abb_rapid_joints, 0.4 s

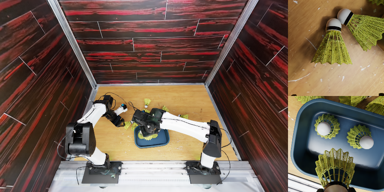R joints 66 105 98 -74 7 43, 172 31 178, 17 9 -98, 39 -92 -2, 25. L joints -3 91 63 -59 21 40, 276 234 104, 3 -36 -93, -68 -69 24, 78. Camera -118 45 884, 63 2 -77, 0 -100 -2
T_ROB_R: MoveAbsJ [65.7,105.2,97.9,-73.6,7.2,42.9], vmax, fine, tool0;
T_ROB_R: g_MoveTo 24.5;
T_ROB_L: MoveAbsJ [-2.6,90.6,62.7,-59.1,20.9,39.8], vmax, fine, tool0;
T_ROB_L: g_MoveTo 78.2;

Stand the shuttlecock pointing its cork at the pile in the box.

T_ROB_R: MoveAbsJ [65.9,105.4,97.6,-75.3,7.5,42.5], vmax, fine, tool0;
T_ROB_R: g_MoveTo 19.0;
T_ROB_L: MoveAbsJ [-2.9,88.8,62.5,-57.1,20.3,42.6], vmax, fine, tool0;
T_ROB_L: g_MoveTo 77.3;
